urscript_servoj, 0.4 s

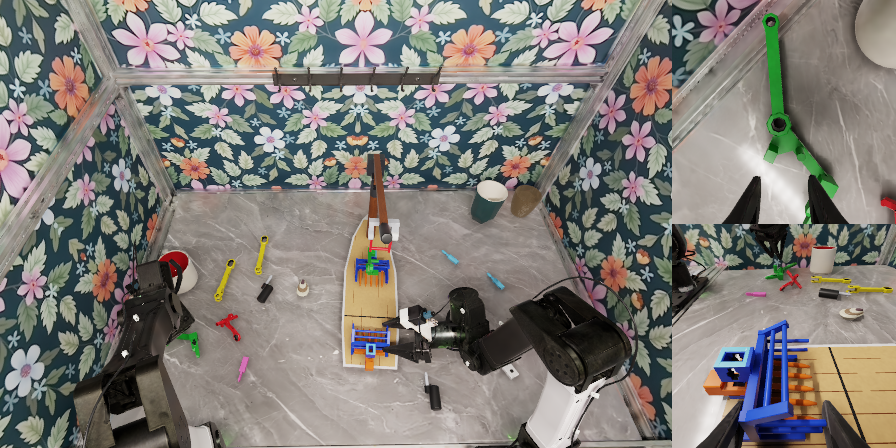R joints 22 106 24 52 -60 -27, 245 -51 59, 7 96 -26, 100 -8 -1, 55. L joints 22 80 46 -36 -13 -23, 260 447 70, 22 34 -91, 72 -69 -8, 35. Camera -107 72 900, 63 -1 -78, -1 -100 0
servoj([0.3834, 1.8451, 0.4173, 0.9031, -1.0476, -0.4734]) # right
rq_move(109) # right
servoj([0.3807, 1.3998, 0.8063, -0.6202, -0.2232, -0.3954]) # left
rq_move(161) # left

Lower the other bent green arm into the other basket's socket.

rq_move(139) # right
servoj([0.4442, 1.5198, 0.8574, -0.4924, -0.2209, -0.3675]) # left
rq_move(159) # left
